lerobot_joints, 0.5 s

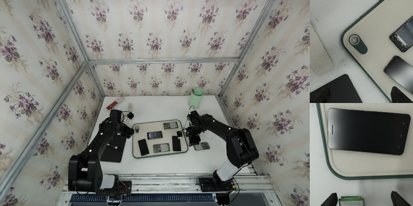R joints 16 97 62 -56 -13 -76, 262 -183 60, -6 22 -97, 100 5 -5, 68. L joints -4 81 57 -41 15 28, 322 236 128, 40 -28 -87, -58 -81 0, 78. Camera -123 60 899, 67 -2 -75, -4 -100 -1
{"right_j1.pos": 16.3, "right_j2.pos": 97.0, "right_j3.pos": 62.3, "right_j4.pos": -55.6, "right_j5.pos": -13.5, "right_j6.pos": -75.6, "right_grip.pos": 75, "left_j1.pos": -4.4, "left_j2.pos": 80.9, "left_j3.pos": 57.2, "left_j4.pos": -40.8, "left_j5.pos": 14.6, "left_j6.pos": 27.7, "left_grip.pos": 86}

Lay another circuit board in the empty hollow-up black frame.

{"right_j1.pos": 0.7, "right_j2.pos": 90.5, "right_j3.pos": 56.4, "right_j4.pos": -57.9, "right_j5.pos": -19.2, "right_j6.pos": -94.0, "right_grip.pos": 74, "left_j1.pos": -4.4, "left_j2.pos": 80.9, "left_j3.pos": 57.1, "left_j4.pos": -40.8, "left_j5.pos": 14.6, "left_j6.pos": 27.7, "left_grip.pos": 86}
